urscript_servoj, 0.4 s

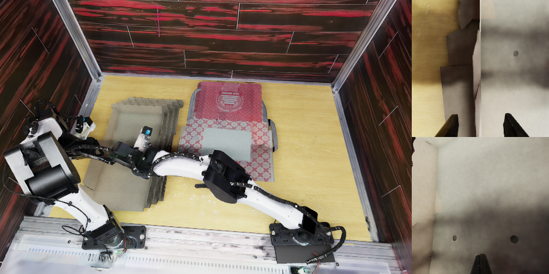R joints 69 154 132 -27 31 73, 308 275 44, 68 35 -64, -6 -85 -53, 0. L joints 30 97 63 -53 18 32, 285 411 70, 20 -25 -95, -7 -97 24, 41. Camera -173 2 889, 54 0 -84, -2 -100 -1
servoj([1.2016, 2.6809, 2.3038, -0.4651, 0.5442, 1.2826]) # right
rq_move(255) # right
servoj([0.5247, 1.6851, 1.0977, -0.9282, 0.3184, 0.5648]) # left
rq_move(139) # left

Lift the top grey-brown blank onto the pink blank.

servoj([1.2015, 2.6851, 2.3033, -0.4401, 0.5576, 1.2799]) # right
servoj([0.5343, 1.6687, 1.0794, -0.9134, 0.3176, 0.5753]) # left
rq_move(142) # left
